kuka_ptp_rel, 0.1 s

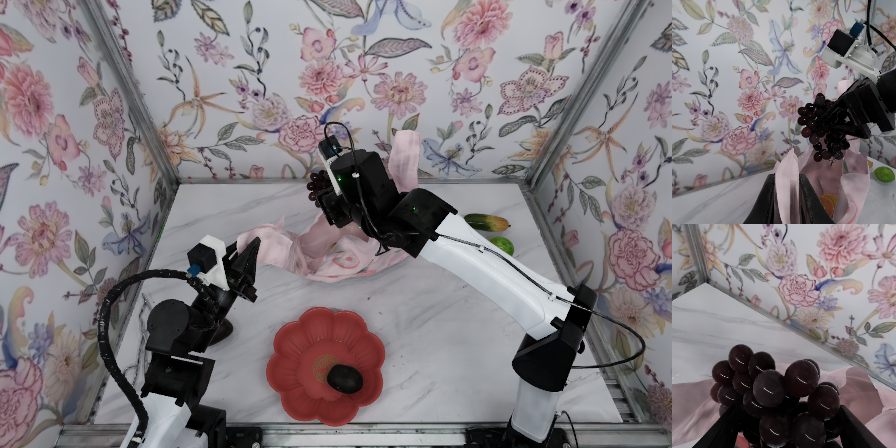R joints 52 107 117 -42 30 -1, 383 49 350, 83 28 -48, 44 -86 25, 69. L joints -12 32 23 24 15 -5, 261 208 335, 87 -43 25, -45 -89 2, 17. Camera -135 59 868, 64 0 -77, 0 -100 0

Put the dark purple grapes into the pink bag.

R: PTP_REL {A1 0.02, A2 0.01, A3 0.03, A4 0.15, A5 0.04, A6 -0.02}
R: GRIP(62.0)
L: GRIP(0.0)
